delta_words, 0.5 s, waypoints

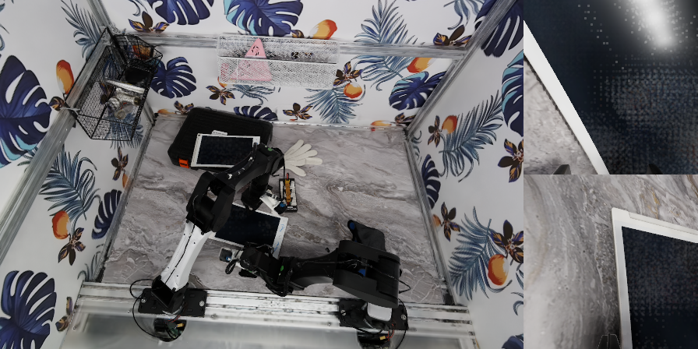R -64 914 257, -58 64 51, 30 -42 86, 0. L -18 911 417, -15 95 -27, -55 -31 -78, 50. Camera 944, 1 85 52, 100 -1 0

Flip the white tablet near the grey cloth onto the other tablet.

R right 6 down 24 away 5 tipnear 1 cw 1 tipright 1 L left 7 down 13 tipaway 1 tipleft 2 open 1
